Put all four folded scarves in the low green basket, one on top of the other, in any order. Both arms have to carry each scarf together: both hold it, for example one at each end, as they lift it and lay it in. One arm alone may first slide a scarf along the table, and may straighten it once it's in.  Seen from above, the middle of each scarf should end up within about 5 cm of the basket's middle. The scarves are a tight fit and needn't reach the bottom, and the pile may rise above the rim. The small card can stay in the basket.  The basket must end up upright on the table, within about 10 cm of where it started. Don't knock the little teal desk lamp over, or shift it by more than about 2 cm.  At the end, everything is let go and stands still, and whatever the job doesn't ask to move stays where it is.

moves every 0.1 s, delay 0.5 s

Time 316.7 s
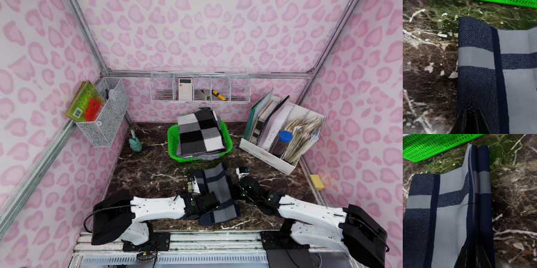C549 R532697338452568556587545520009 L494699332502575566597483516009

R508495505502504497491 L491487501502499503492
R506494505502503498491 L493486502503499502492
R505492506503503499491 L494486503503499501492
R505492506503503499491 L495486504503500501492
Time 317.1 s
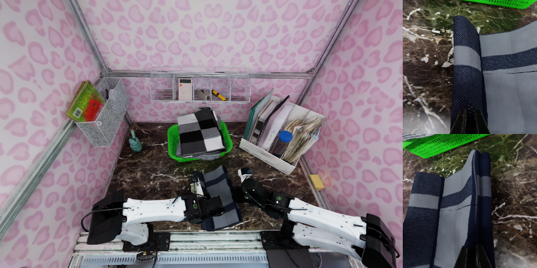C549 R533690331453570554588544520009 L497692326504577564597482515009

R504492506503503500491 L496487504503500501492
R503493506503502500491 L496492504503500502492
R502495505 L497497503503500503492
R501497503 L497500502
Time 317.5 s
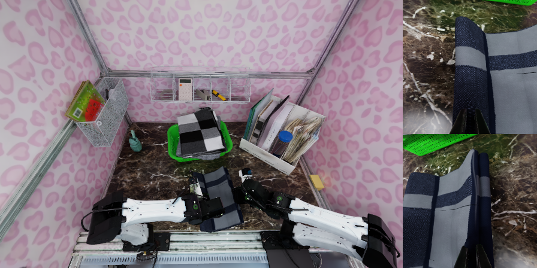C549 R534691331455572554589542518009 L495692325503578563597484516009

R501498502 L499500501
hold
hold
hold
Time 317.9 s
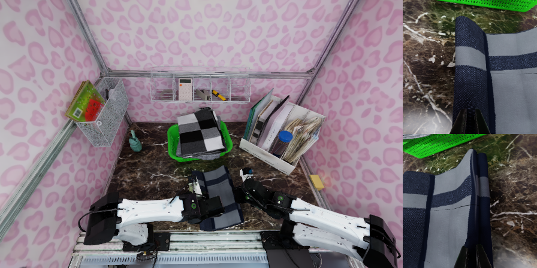C549 R535690332456571555589541518009 L495688326503576565597483516009

hold
hold
hold
hold
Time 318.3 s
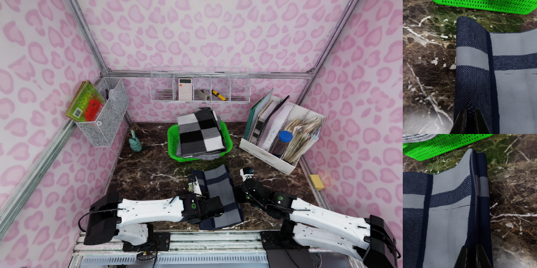C549 R535689332457570556589541518009 L494688326502576565597484516009

hold
hold
hold
R499491500 L500491500
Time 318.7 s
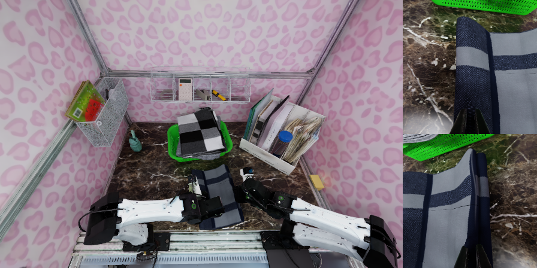C549 R535689332457570556590541518009 L494688326502575566597484516009

R499483500 L499483500
R498459499 L497460499
R498443498 L493442498
R497428497 L489425498
R499426496 L483420496497501501492
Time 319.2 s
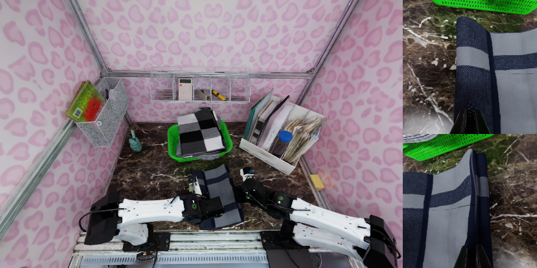C549 R535689332457570556590541518009 L494688326501575566598484516009

R498440507497501496491 L476433506496501504492
R498456518496502494491 L472448516495501506492
R493480540495502492491 L469472538494501507492
R489495554496500491491 L473486552495503505492
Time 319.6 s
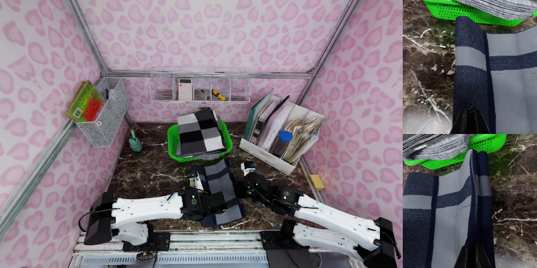C549 R534674333455568557588543519009 L496674327503574568597481516009

R483505565497498491491 L479498565496504503492
R478508569499496492491 L488499572499506498492
R476504573501496494491 L495498579502507494492
R476501576503497495491 L497496583504507492492
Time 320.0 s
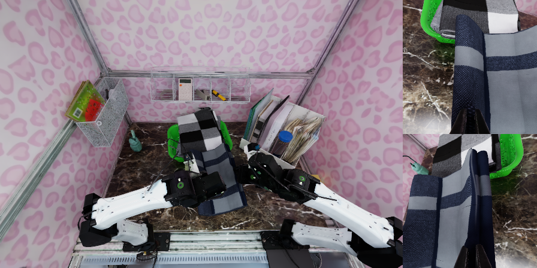C549 R531647340455566560588544518009 L491648334503572569596479517009

R476499578504497495491 L498492585506507491492
R476500579504498495491 L498489586507507490492
R480505574503499495491 L498491581507507490492
R485511569501499495491 L498495575506507491492
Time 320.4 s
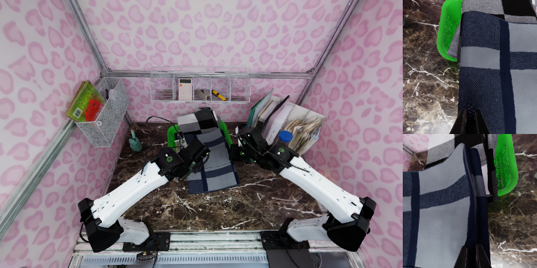C549 R526648363462572559592535516009 L480650356496576565597487521009

R492519558500499496491 L499502563505508492492
R496524552499500497491 L499506555505507493492
R499530541 L499511543504507493492
R498532535 L500513537504506494492
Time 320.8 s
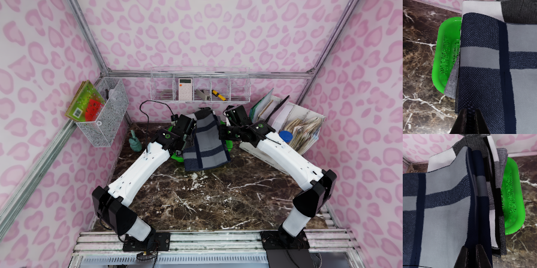C549 R519646386464571561593531519009 L475650379498575566597484521009

R499533524 L502514526504505494492
R499532517 L502515518504504494492
R499531512 L501517512504503494492
R499531509 L499520508504503495492
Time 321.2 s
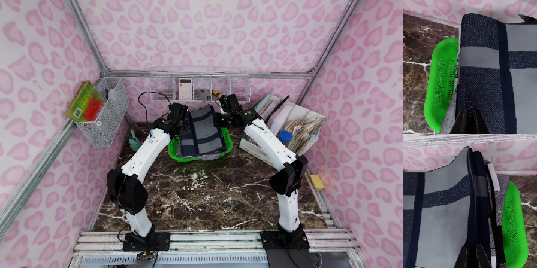C549 R516650406467571563594527520009 L471654398501574567596482519009

R497517506502499503491 L502514507504503494492
R495504504503499505491 L504505507505503494492
R494498502503499505527 L506497506505503494528
R495499500502499504527 L506496504504503494528
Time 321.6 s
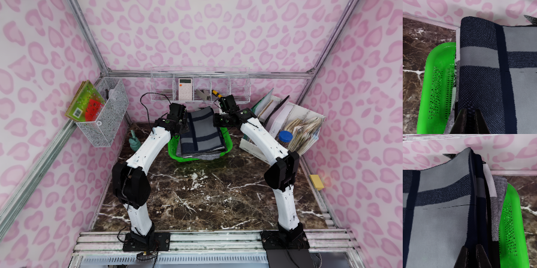C549 R517661412470574560595524519009 L470662405503574567597481517009

R495499498501499504521 L506496503503503494522
R496501495499499503500 L505494503504502494500
R496501494498499502500 L505494503504502494500
R496502494498498502500 L505494503504502494500
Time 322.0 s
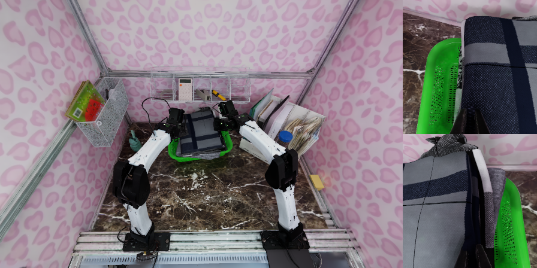C549 R518667414470573561595524519014 L469667406503574567597481517014

R497502494498499502500 L504493503503502495500
R497502495 L501493502503501496500
R497501497 L499493501502500497500
R498501499 L499494501
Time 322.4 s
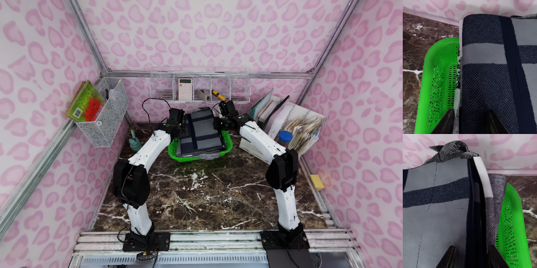C549 R517666415469571563595525519035 L469668406504574567597481516036

L499495501
L500498501
hold
hold
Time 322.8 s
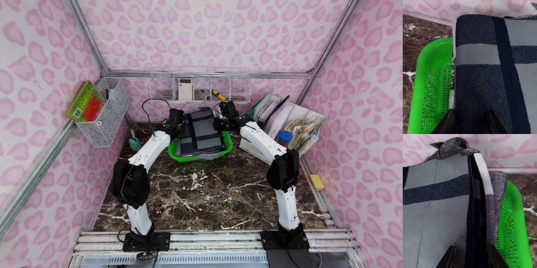C549 R517666414468572562595526519035 L470668406508573568596476514036

hold
R502496500 L499495500
R504492499 L499490499
R509479497 L499478496
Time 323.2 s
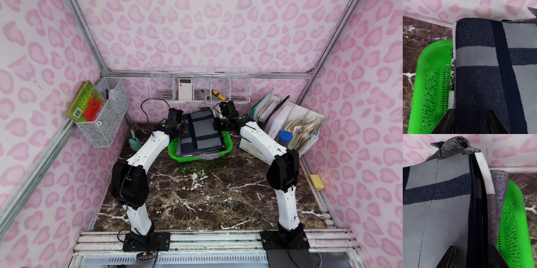C549 R517666414467572562594526519035 L470666406509572569596475513036

R513466495 L498466493
R518449489 L499453485
R520440482 L499446477
R521443467 L501448464
R520449457497498497500 L502453454496500502500
R520467439496498496500 L507471436494500503500
R520479429496499496500 L509484424494499504500
R518494419496499496500 L509497417494498504500
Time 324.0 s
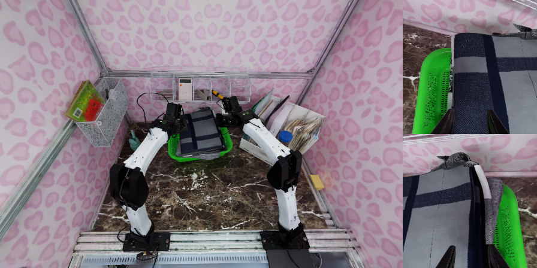C549 R520656413467570563594528519035 L470655406510570571596474513036

R513495422 L506505418494497504500
R510500444 L502510438494496505500
R508502465 L498513456494495505500
R505505488500503498500 L495515479494495506500
